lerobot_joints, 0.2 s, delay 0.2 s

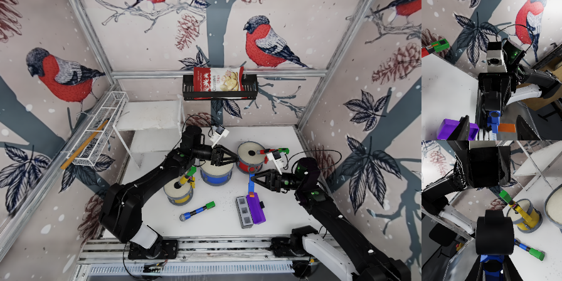R joints 11 49 30 6 -70 34, 193 -110 281, 15 99 -8, 67 -16 -72, 21. L joints -32 88 67 9 68 -30, 254 -37 333, -16 -98 -9, -74 6 67, 48. Camera -124 59 879, 65 -1 -76, -1 -100 0
{"right_j1.pos": 10.6, "right_j2.pos": 48.7, "right_j3.pos": 30.5, "right_j4.pos": 6.2, "right_j5.pos": -70.2, "right_j6.pos": 34.2, "right_grip.pos": 22, "left_j1.pos": -31.8, "left_j2.pos": 87.7, "left_j3.pos": 67.0, "left_j4.pos": 8.6, "left_j5.pos": 67.6, "left_j6.pos": -30.2, "left_grip.pos": 51}

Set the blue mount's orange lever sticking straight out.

{"right_j1.pos": 10.6, "right_j2.pos": 48.7, "right_j3.pos": 30.5, "right_j4.pos": 6.2, "right_j5.pos": -70.2, "right_j6.pos": 34.2, "right_grip.pos": 0, "left_j1.pos": -32.8, "left_j2.pos": 94.0, "left_j3.pos": 68.7, "left_j4.pos": 6.6, "left_j5.pos": 76.2, "left_j6.pos": -30.5, "left_grip.pos": 51}
